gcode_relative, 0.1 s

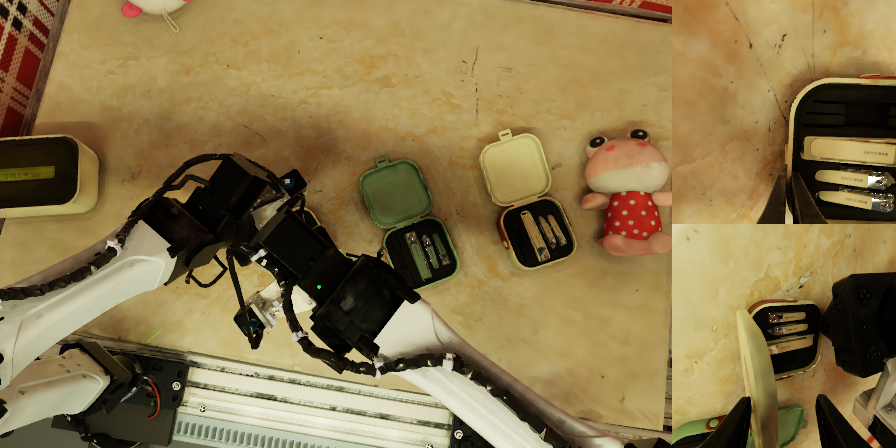R 210 45 115, 22 29 -93, 68 64 36, 45. L 265 130 27, 24 -25 -94, -71 -70 1, 3. Camera 153 -4 750, 18 3 -98, 16 -99 0

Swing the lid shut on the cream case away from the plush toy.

T1 G91 G1 X1.3 Y1.3 Z-0.5 A-0.3 B0.1 C0.0 S46.3
T2 G91 G1 X-1.4 Y1.3 Z8.6 A0.3 B0.4 C0.0 S14.4
